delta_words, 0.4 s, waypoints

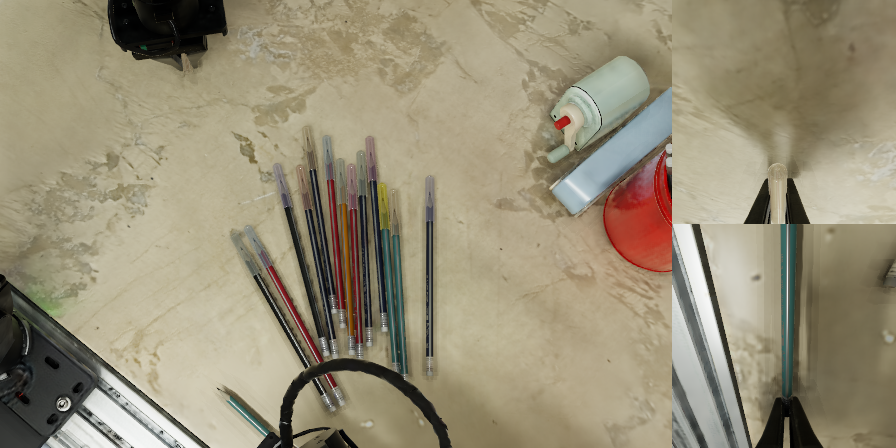R 24 732 -101, -5 100 7, 66 -2 75, 6. L -154 736 354, 1 99 -10, 98 1 18, 9. Camera 756, 0 97 23, 100 0 0

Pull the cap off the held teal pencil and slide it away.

R left 2 down 9 away 2 tipaway 0 close 6 L down 11 away 1 tipaway 1 tipright 1 close 9
